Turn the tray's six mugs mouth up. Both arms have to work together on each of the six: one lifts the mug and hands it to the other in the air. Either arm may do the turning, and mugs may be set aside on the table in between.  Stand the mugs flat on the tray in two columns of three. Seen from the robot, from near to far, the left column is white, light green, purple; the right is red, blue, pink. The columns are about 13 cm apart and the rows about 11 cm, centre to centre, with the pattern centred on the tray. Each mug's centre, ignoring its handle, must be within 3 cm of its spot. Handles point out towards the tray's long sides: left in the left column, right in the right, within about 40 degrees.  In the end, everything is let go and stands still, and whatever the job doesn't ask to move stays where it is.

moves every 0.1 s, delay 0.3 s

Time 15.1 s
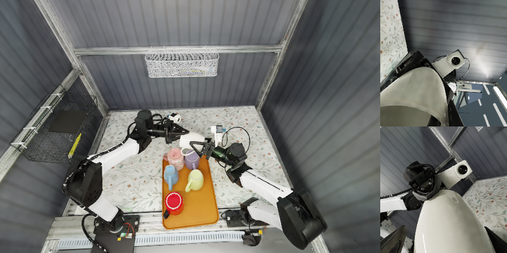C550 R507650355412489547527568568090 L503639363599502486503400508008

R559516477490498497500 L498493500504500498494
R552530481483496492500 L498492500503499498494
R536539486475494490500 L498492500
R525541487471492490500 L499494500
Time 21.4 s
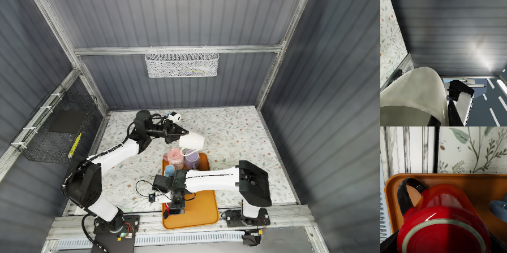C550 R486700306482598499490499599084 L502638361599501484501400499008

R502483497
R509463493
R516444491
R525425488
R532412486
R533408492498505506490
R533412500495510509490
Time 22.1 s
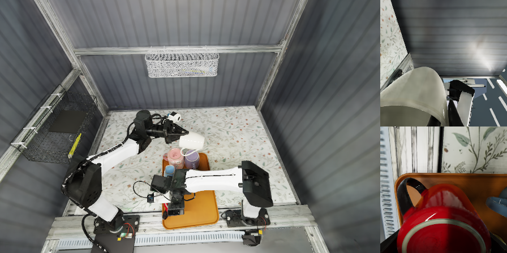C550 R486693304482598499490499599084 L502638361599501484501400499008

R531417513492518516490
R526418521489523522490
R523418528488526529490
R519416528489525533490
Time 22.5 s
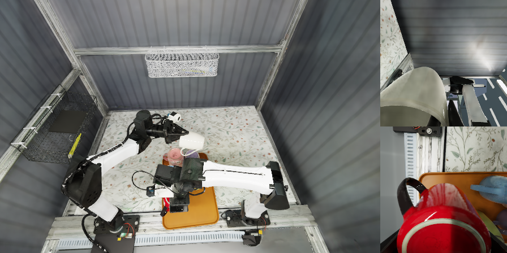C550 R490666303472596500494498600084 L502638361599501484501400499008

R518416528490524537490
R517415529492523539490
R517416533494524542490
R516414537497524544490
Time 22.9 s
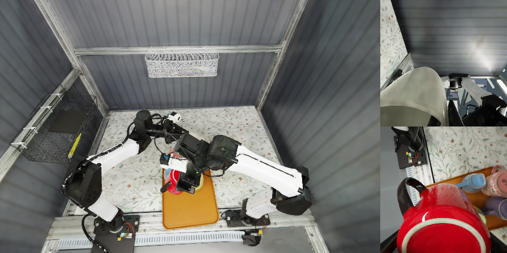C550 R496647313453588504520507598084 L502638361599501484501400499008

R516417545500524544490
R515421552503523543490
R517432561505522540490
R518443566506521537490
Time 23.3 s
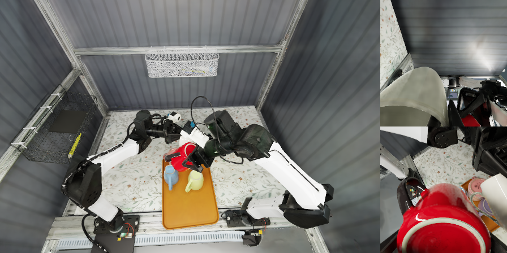C550 R506627327429568519548526583084 L502638361599501484501400499008

R523457567507519533490 L507498494503500501494
R527464567508517530490 L515495489506499502494
R532471564510515527490 L529493473514496506494
R536475562511514524490 L541488457521496509494
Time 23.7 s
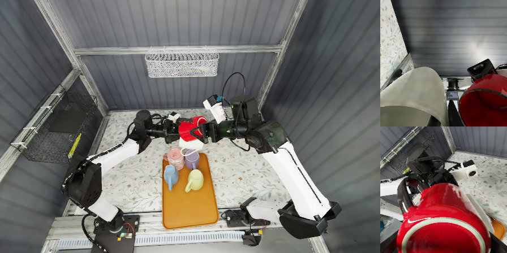C550 R514616349423547543563546563084 L502638361599501484501400499008

R541483556513513521490 L541489440529497516494
R545488551514512519490 L535494434534498521494
R543498539515509516490 L517512435535500528494
R539504530516507513490 L504529438533502535494
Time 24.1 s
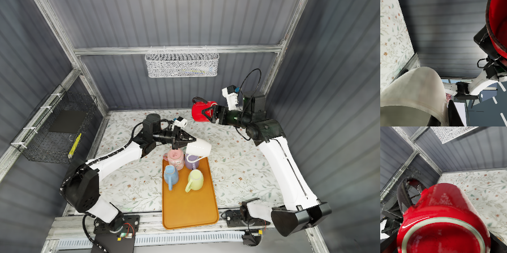C550 R526620371429535561566562542084 L513641351598511485510401491008

R522518515517502509490 L487542445530505539494
R508528505518498506490 L476545448529508541494
R498531498519496503490 L464543454527510541494
R496525496520495501490 L457538458526512541494
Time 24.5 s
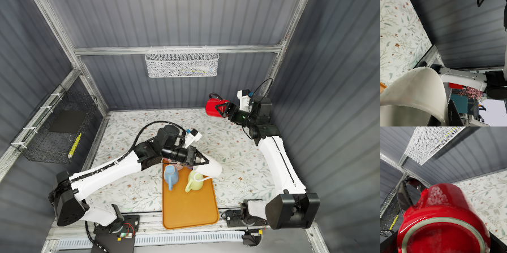C550 R541633386437528572564572528084 L522646326590542486534414462008

R497504497523496500490 L452534465525513540494
R498491498523496500490 L448535470523513541494
R498477499522496500490 L447541476523513541494
R498469499520496500490 L446545480523513541494
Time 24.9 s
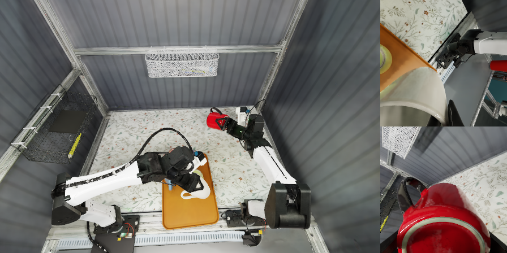C550 R543655386437529572561575523084 L516660309565575489556442441008

R497467498518496500490 L455552487519510532494
R498470497516497500490 L465558492515506524494
R498473497515497500490 L474555498511502516494
R498475496514497499490 L486543500508500509494
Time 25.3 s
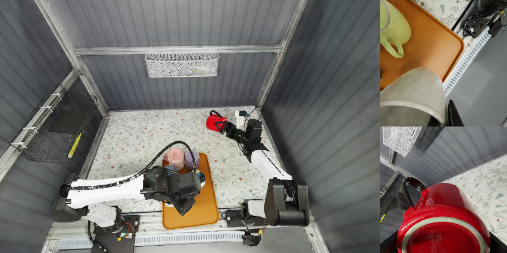C550 R542660386436524573561574529084 L502674295529596500558482421008

R498477496513497499490 L497522502505499503494
R499479497511498499490 L501510504504498501494
R500482498509499499490 L499505504503498502494
R501488499506500499490 L495505504503498503494
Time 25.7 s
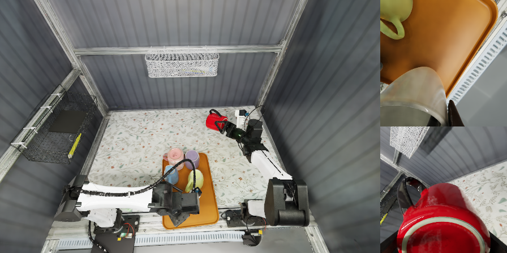C550 R542658386435520573560573533084 L494690292513599506555498416008

R502495501503501499490 L493506503503498505494
R502500502 L492506503503498505494
R502502502 L491506503502498505494
R502503502 L492504501502498504494
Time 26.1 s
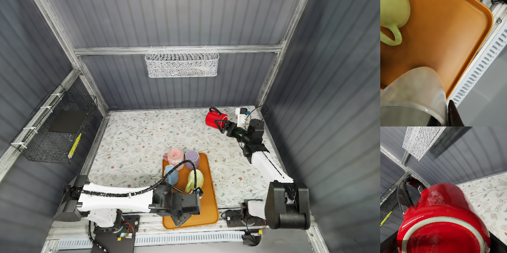C550 R541653385433514573559570541084 L497691292516598507555497416008

R502503502 L493502500501499504494
R502503501 L495501500
R501503501 L497501500
R501503501
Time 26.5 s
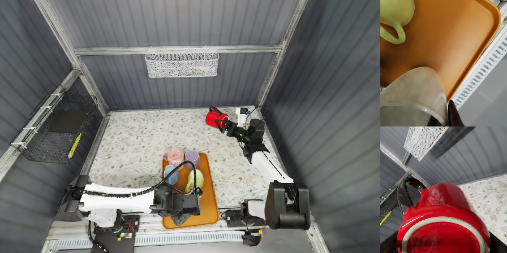C550 R541652385433513573559569542084 L495692293513599509556500417008

R501503501
R501503501
R500503500
R500502500 L501498500
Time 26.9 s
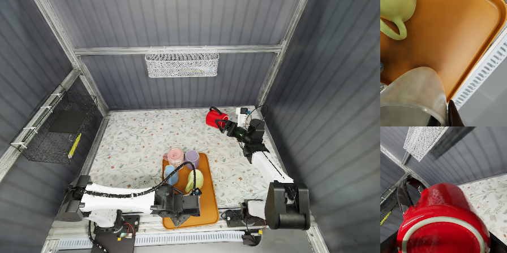C550 R541652385434513574560569541084 L494692293511599510556502417008

R500502500 L501498500
R500502500
L501499500
L502499500
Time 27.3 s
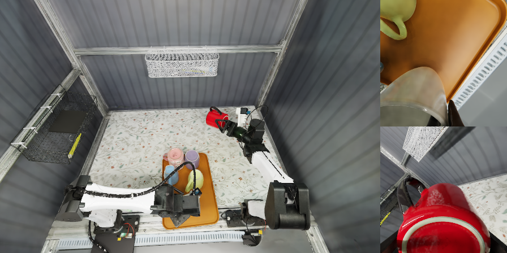C550 R542652386434513574560569541084 L494692293511599510556502417008

L502499500
L502499500
L502499500
L502499500
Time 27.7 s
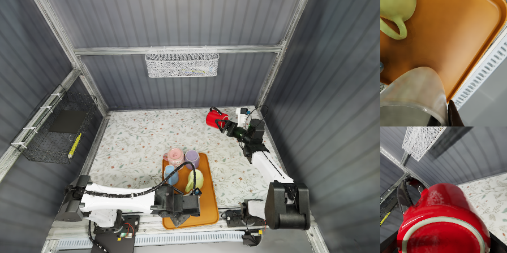C550 R542653385434514574560569540084 L494693293511599510556502417008

L502498500
L500504499
L499509498
L499512498
L498515498
L497516498
L498516498
L498517498
L498517498
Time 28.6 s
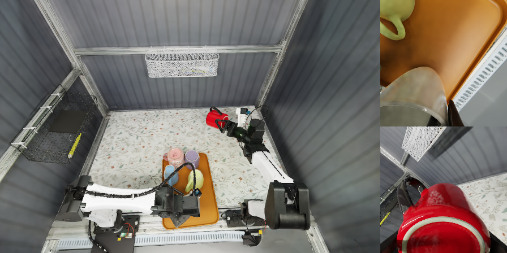C550 R542653385434514574560569540084 L494694293511599510556502417008

L498514498
L499511499
L499508499500500500521
L498508498500500500521
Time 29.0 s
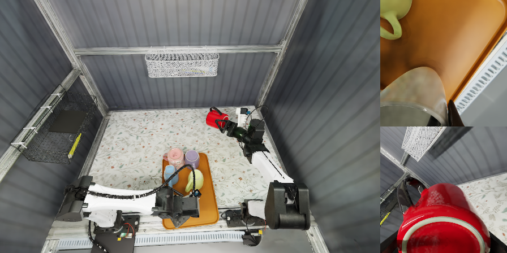C550 R542653385434514574560569540084 L494697293512599510556502417008

L497508498500500501517
L495508498
L495507498
L496506498
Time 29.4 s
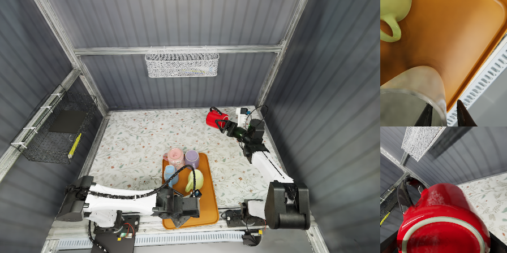C550 R542653386434514574560569540084 L495698293513599510556501417027

L499495498
L500485499
L501465501499500498500
L502445503498500496500
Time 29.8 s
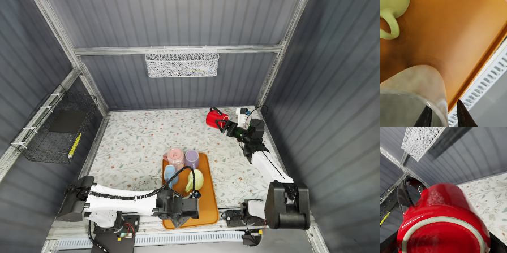C550 R542653386434514574560569540084 L494699293512599510556502417028

L503435513497502485511
L499434523495504476511
L494445534497506468506
L497454536500508463500
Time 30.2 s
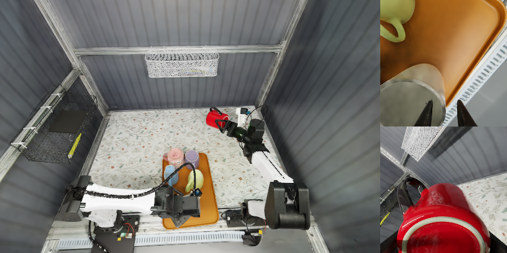C550 R542653386434514574560569540084 L496691293515598510556500417030

L506463535504510460500
L518460536507511456500
R492499495501496502490 L524452541510511453500
R485499490501493503490 L525444544512510450500
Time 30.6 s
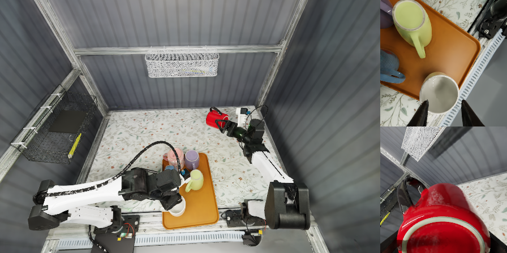C550 R542653386434514574560569540084 L491674305544589510556482419038

R467497478501485507490 L519435548516511449500
R452497468500479511490 L513428549519513448500
R436495456498471515490 L498426547522516450500
R429490450496468517490 L487426543525519453500
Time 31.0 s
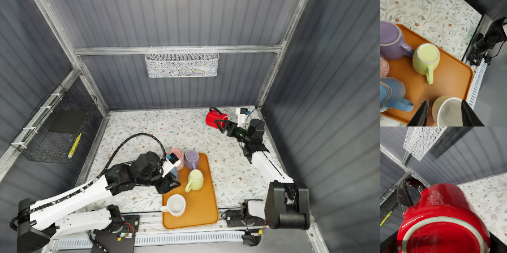C550 R540653385432513573558570542084 L491668321573567515548466419038

R430487447494467518490 L475437530526522462500
R431487447491468518490 L469447518526524470500
R439491451489472515490 L471458503524523479500
R446492456489476513490 L476468493521521486500
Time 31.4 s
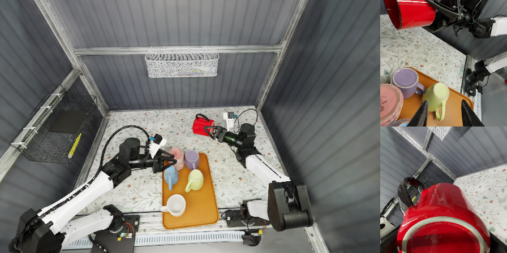C550 R525653375416506554539577551084 L488656339592534521535458416038

R460494470491485509490 L487476486517517491500
R470496481493492506490 L494482485513513495500
R484498492496498504490 L498487488510509497500
R493497499498501503490 L498491492507506498500
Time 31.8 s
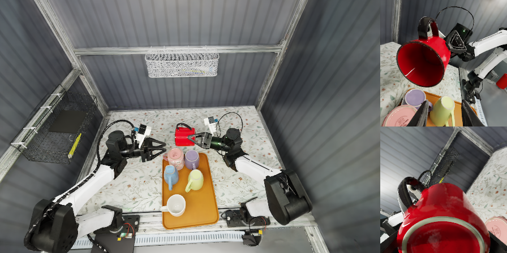C550 R502650358402495520506586551084 L477646348599507513514466407038

R498497504499504502490 L497492495506504499500
R499498505499504501490 L497494496505503499500
R499499505499504501490 L498495498504502499500
R499499505499504501490 L499495499504501499500
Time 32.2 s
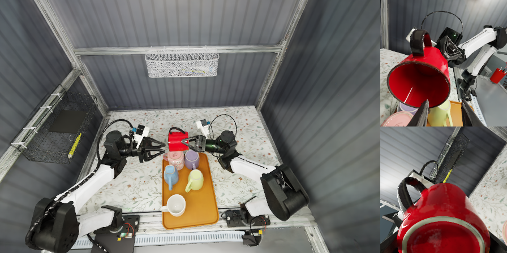C550 R496649353401493512500588547084 L476644345600504506507470405038

R499499504499504501490 L500497500
R499499502
hold
hold
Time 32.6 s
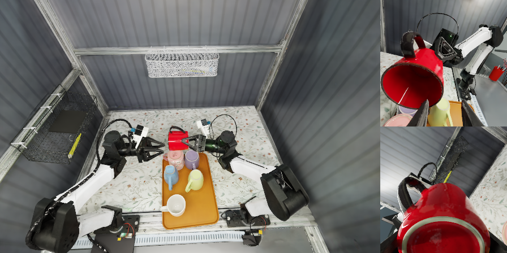C550 R496649354401493515500588547084 L476643344600503503504474403038

hold
hold
hold
hold
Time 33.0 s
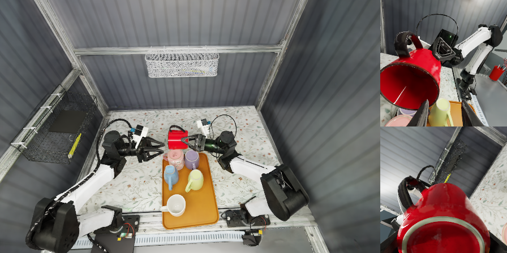C550 R496649355402492517501589546084 L476643344600503503503475403038

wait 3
L507499506500502500500
L515499510500503501500
L526497510500503501500
L533493504502503500500
L530493500503502500500
L525495501
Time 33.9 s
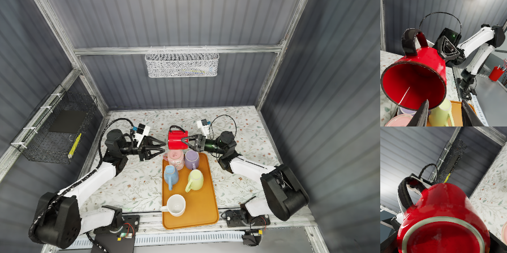C550 R496649355402492517501589546084 L478644347600504502503472404038

L515494502503498499489
L509494502503498499489
L504493501504499499480
L504493500503500499485
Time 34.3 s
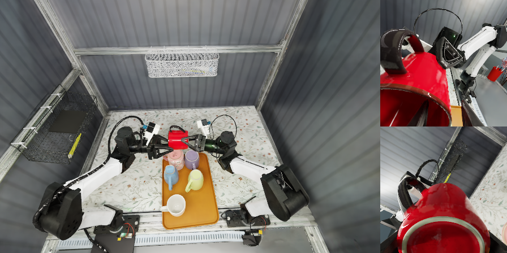C550 R496649355402492517501589546084 L486644347600504499500472404036

L504493499503501499487
L504494499503501499494
L503494500503500499490
L503495500503500499492
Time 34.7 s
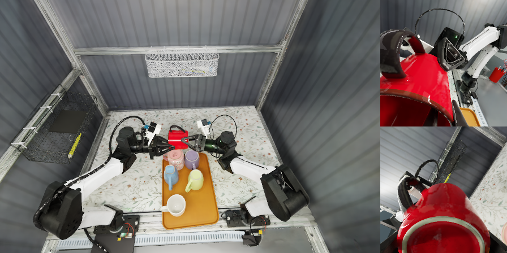C550 R496649355402492517501589546084 L487644347600504500501472404012

L503496502501499500494
L502497504499498500495
R499502500 L502498504498498500495
R499502500 L501498503
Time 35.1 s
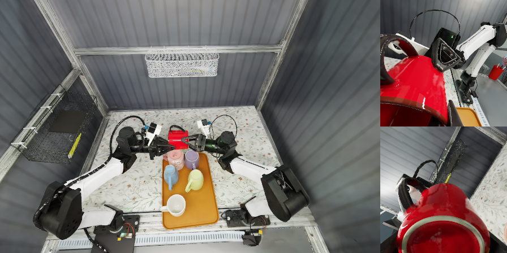C550 R496649355402492517500590544084 L488643346600504498499476403007

R499502500 L501499503
R499502500 L501499503
R499502500 L501499503
R499503500 L501499503
R499502500502500499514 L501499503
R499503500502500499507 L501499503
R499502501502500499507 L501499503
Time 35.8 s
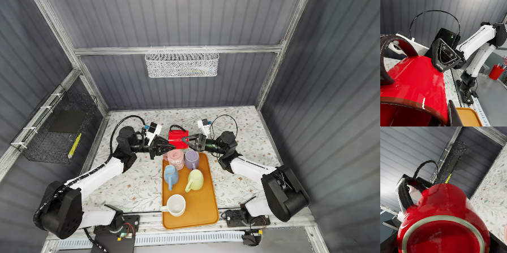C550 R496648355402492517500589545084 L488643346600504498499477403006

R499502500
R499503500 L499502499
R499503500 L499502498
R507503500 L489502499
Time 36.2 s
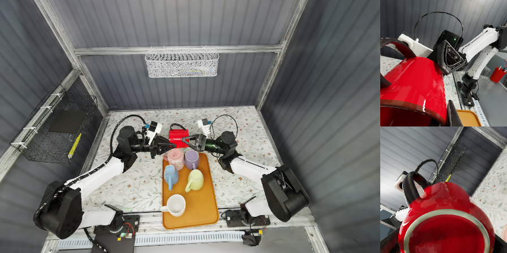C550 R496648355402491518501588548090 L489642347600503500501475403006

R516503500 L480502499
R537505501497501500500 L468493499500500501495
R555505504497504500500 L457483501
R562507520494515498500 L464457494499497501495
R558513534490523495500 L478432484501499500495
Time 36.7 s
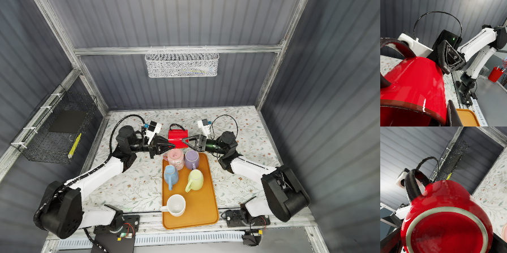C550 R498649354402492516500587549090 L487642347600504499500473404006

R548527546485530489500 L493411467502501501495
R543540554481536483500 L498407457501501501495
R537546555482537476500 L500420446496499504495
R537548552485537469500 L500435441492497506495
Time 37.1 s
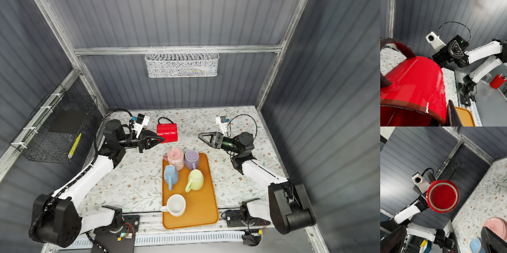C550 R514645358404489527506584554090 L477636352599506508510465407006

R535551542488532462500 L498454438488496509495
R533553532489528456500 L495465437487495512495
R529551520490521452500 L496487441486496518495
R527550513490515449500 L498503446486498523495
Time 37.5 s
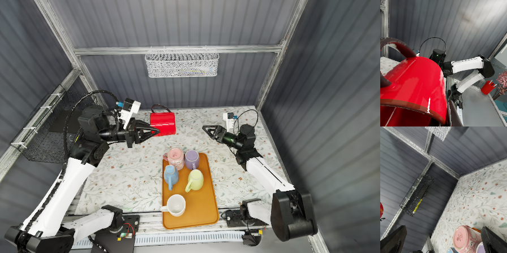C550 R524650373419509558539582542090 L478603336599508509512464407006

R526548507490510448500 L512532462487501532495
R526545502490506447500 L524554476488504539495
R524539496491502449500 L537574490493506544495
R523533494491499452500 L541582496499508545495
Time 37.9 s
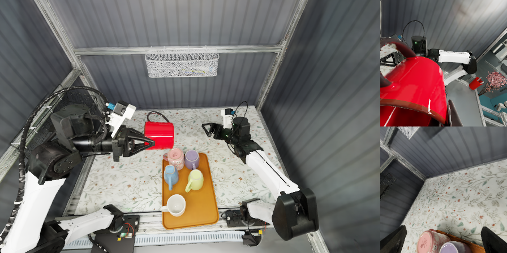C550 R528655380440536572575557534090 L479593316597524508518455413006

R522528493491499461500 L539576490507511541495
R521525493491500468500 L535564484512514534495
R519524492491502478500 L531554477516517528495
R517521493492503486500 L531553476517518525495
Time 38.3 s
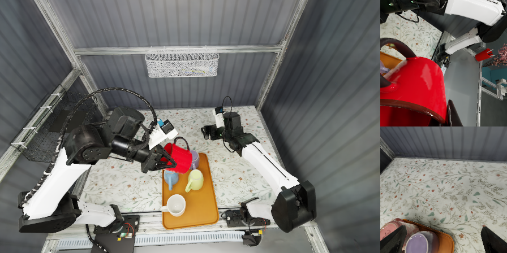C550 R529659381460557572591519536090 L495618310574567492532454417006

R515519494492504491500 L528558474517519525495
R513516496492504494500 L527561473517520526495
R512515496492504495500 L521564474516520526495
R511515496492504496500 L517565477515519525495
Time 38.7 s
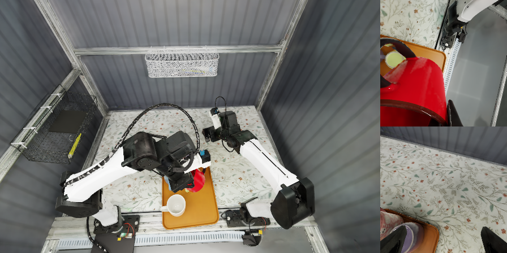C550 R532661381469564571592502538090 L508641301542590489529476407006

R509512496494504497500 L511569489511513523495
R506509496495503498500 L508571500506508520495
R504504498497502499500 L505568508503504514495
R502502499 L504567510502502510495
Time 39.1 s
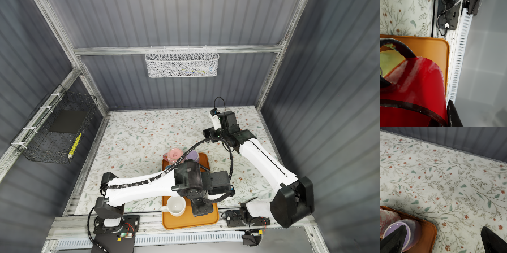C550 R532662380472566569593500538090 L517663291516599495514493401006

L502552509501501505495
L503538508
L500520507
L497509505
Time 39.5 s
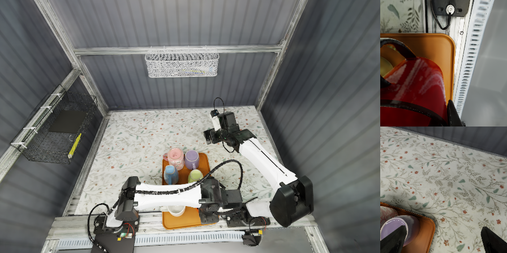C550 R534665379475570567593499536090 L520689289496600500508500400006

L493504505
L490503504500501504495
L488504504500501505495
L487503504499501505495
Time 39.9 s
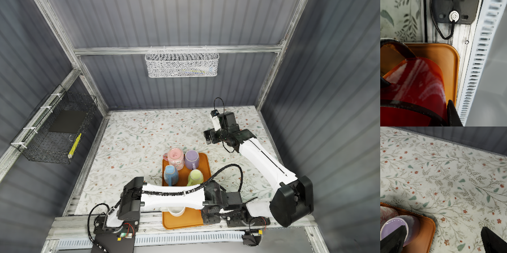C550 R534665379475570567593500536090 L523696290499600500508500400006

L487503503499501505495
L489502502499501504495
L493499500
L497498498
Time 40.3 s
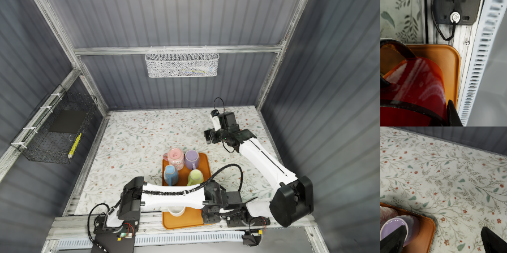C550 R534665379475570567593500536090 L523696291499600500508500400006

L498497498
L499497498
L500497498
L500497499
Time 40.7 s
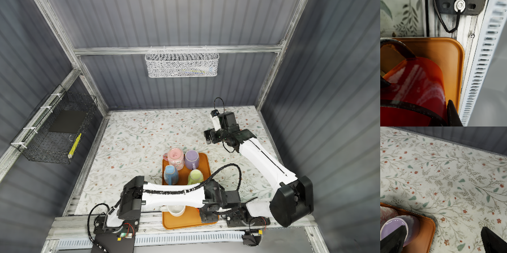C550 R534665379475570567593500536090 L521697291495600500507500400006

L500497499
L501497499
L501497499
L501497499
L501497500
L501497500
L501497500
L501497500
L501498500
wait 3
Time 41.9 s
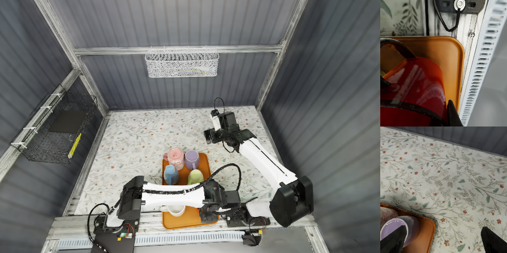C550 R534664379475570567593500536090 L520697291495600500507500400006

hold
L500504500
L499509500
L499512500
L500514500
L502513500
L503513500
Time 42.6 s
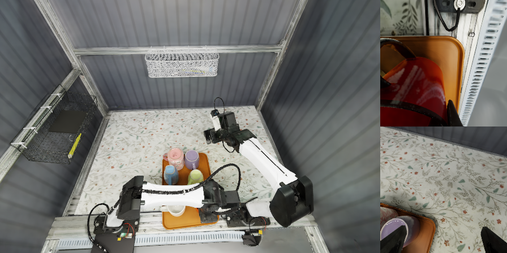C550 R534664379475570567593500536090 L520698291495600500507500400006

L503513500
L503512500
L503509500
L503506501
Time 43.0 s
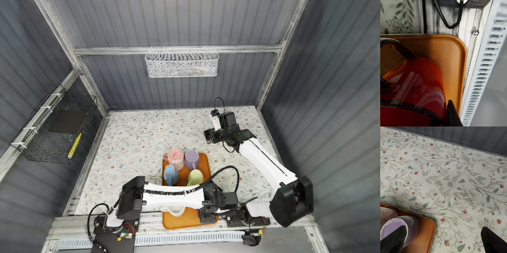C550 R534664379475570567593500536090 L519701291495600500507500400006

L503505501500500500523
L502505500500500500523
L502505500500500500518
L502506500
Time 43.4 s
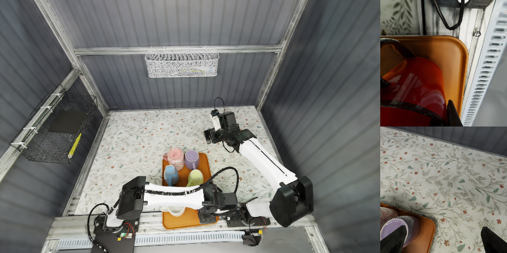C550 R534664379475570567593500536090 L520703291495600500507500400008

L501506500
L500506500
R501499499498499505460 L500496500
R502498497497497509460 L500487500
